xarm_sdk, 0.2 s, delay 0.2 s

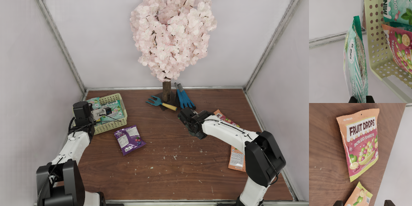R 358 -212 132, 48 -59 -65, 31 -58 75, 44. L 426 414 191, 82 33 -47, -47 -9 -88, 10. Camera -112 52 882, 64 2 -76, 0 -100 -2
right.set_servo_cartesian([357.5, -212.0, 132.1, 131.0, -5.4, 34.6])
right.set_gripper_position(403)
left.set_servo_cartesian([426.3, 413.6, 190.9, -118.0, 4.9, -70.4])
left.set_gripper_position(93)

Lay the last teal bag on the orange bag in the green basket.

right.set_servo_cartesian([366.3, -233.8, 133.3, 118.5, -1.1, 38.3])
right.set_gripper_position(408)
left.set_servo_cartesian([427.7, 416.6, 196.5, -116.6, 5.3, -70.7])
left.set_gripper_position(0)
